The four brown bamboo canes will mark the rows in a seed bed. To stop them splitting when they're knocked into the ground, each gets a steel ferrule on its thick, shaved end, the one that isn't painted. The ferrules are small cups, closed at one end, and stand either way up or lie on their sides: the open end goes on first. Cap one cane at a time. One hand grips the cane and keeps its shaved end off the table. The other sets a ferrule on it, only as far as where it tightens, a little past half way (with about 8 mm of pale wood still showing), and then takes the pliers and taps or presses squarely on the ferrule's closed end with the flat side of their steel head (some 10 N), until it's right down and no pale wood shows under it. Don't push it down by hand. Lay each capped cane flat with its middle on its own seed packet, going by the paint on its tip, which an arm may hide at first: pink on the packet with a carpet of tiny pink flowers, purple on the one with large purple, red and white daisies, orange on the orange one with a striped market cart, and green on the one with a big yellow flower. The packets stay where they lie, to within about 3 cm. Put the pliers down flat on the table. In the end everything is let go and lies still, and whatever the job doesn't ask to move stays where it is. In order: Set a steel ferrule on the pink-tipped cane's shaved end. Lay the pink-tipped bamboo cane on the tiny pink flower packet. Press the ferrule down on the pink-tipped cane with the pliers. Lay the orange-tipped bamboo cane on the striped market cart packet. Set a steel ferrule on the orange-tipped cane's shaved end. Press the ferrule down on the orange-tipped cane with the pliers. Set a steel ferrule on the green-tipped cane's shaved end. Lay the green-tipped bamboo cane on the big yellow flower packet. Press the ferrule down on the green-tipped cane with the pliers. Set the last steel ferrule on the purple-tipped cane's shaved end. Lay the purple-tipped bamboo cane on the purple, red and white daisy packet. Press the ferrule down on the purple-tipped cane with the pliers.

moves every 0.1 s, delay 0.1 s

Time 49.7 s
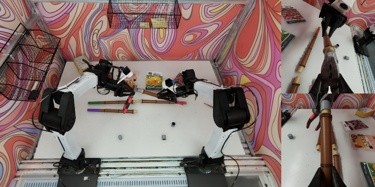C556 R522682370407536500501501600019 L493670367589546493516456412025

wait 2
L502500500
L505500500500499502490
L506500500
L507501500
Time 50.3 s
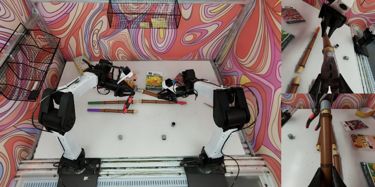C556 R522682370407536500501501600019 L494670366589546492516455412025

L506503503
L505505504
L505506504
L505507503
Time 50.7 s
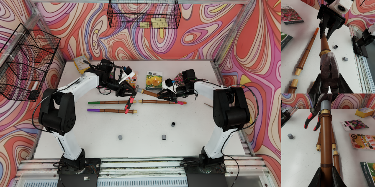C556 R522682370407536501501501600019 L496669366589546493516455412025

R499498498499500501490 L507508502
R497497497499499502490 L508508500501500502490
R496497497 L507508500
R496497497 L506508499
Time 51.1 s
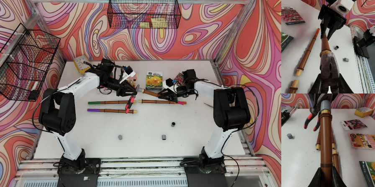C556 R523682370407536501502501600019 L496670367589546494517456412025

R496497496 L506508499
R496497496 L506508499
R496497496 L506508499
R496497496 L506508499
R495497496 L505508499
R496497496 L504507499
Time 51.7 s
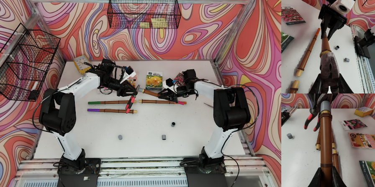C556 R523682370407537501502502600019 L497670367588547494517457411025

R496496497 L502505499
R496496497 L502505499
R496496497 L501504499
R496496497 L501504499
